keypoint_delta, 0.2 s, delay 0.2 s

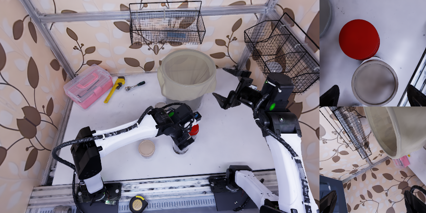R 219 480 428, -60 23 77, -24 86 -44, 93. L 87 713 326, 37 91 20, 49 0 -87, 93. Camera 871, -2 83 56, 100 2 0

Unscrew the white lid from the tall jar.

L504529500495503501494501500
